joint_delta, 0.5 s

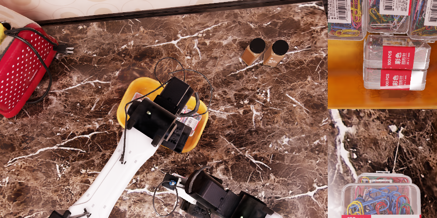R joints 55 84 47 -26 -5 -11, 206 -35 88, 23 43 -87, 88 -47 0, 48. L joints -40 130 125 -79 0 -8, 356 12 132, 7 -6 -100, -52 -85 2, 87. Camera 232 16 951, 22 -2 -98, -11 -99 -1

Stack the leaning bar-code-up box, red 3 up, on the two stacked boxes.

R500521488535500509489 L500500500500500500501
